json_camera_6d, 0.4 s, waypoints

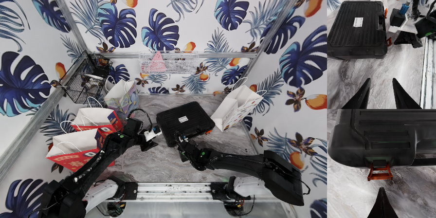R 128 264 761, -20 10 97, 93 -28 22, 0. L -51 186 688, 66 26 70, 35 72 -60, 47. Camera 798, 0 -63 -78
{"right": {"position": [0.128, 0.264, 0.761], "rotation": [-0.297, -0.954, 0.038, 0.933, -0.282, 0.223], "gripper": 0.000}, "left": {"position": [-0.051, 0.186, 0.688], "rotation": [0.662, -0.646, -0.380, 0.355, 0.717, -0.601], "gripper": 0.047}}

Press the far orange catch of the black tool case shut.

{"right": {"position": [0.127, 0.263, 0.761], "rotation": [-0.299, -0.953, 0.053, 0.934, -0.281, 0.220], "gripper": 0.000}, "left": {"position": [-0.050, 0.187, 0.688], "rotation": [0.660, -0.648, -0.380, 0.363, 0.718, -0.593], "gripper": 0.047}}
